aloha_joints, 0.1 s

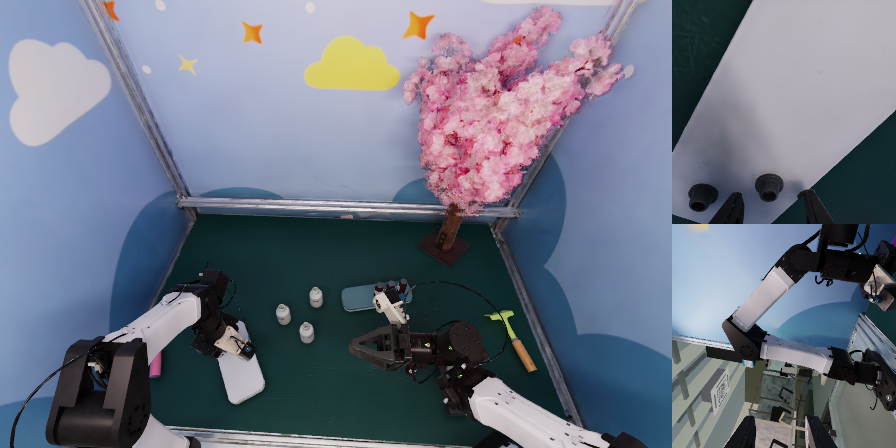R joints 31 64 22 55 -61 92, 172 -41 278, 0 99 11, 13 11 -99, 31. L joints -3 94 57 -54 -1 112, 263 292 49, -2 1 -100, -91 42 2, 39. Camera -56 -1 860, 68 0 -73, -1 -100 0
[-0.048, 1.639, 0.998, -0.940, -0.010, 1.953, 0.42, 0.541, 1.112, 0.382, 0.955, -1.059, 1.614, 0.34]

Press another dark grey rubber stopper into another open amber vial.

[-0.048, 1.654, 0.993, -0.913, -0.010, 1.954, 0.43, 0.541, 1.112, 0.382, 0.955, -1.059, 1.614, 0.34]
